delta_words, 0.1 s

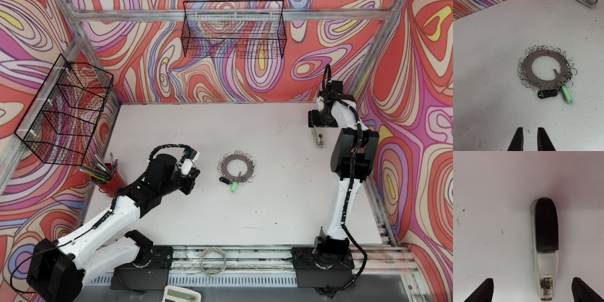R 378 841 706, 3 92 39, 100 -2 -3, 70. L -124 770 436, 50 59 63, 78 0 -62, 12. Camera 937, -2 83 56, 100 2 0

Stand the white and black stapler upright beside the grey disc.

R right 10 down 17 away 6 ccw 1 open 1 L left 37 up 28 ccw 7 close 1
